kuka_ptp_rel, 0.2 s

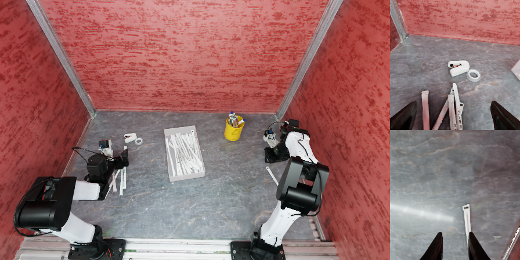R joints -20 106 82 -58 -8 -32, 360 -406 98, 18 7 -98, 23 -97 -3, 28. L joints 2 90 20 51 0 -5, 386 311 96, 94 2 -34, 4 -100 8, 89. Camera -121 -55 894, 63 0 -78, 1 -100 1

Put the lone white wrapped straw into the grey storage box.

R: PTP_REL {A1 -7.88, A2 -4.94, A3 -7.80, A4 1.58, A5 -1.28, A6 -8.04}
R: GRIP(29.0)
L: GRIP(89.6)
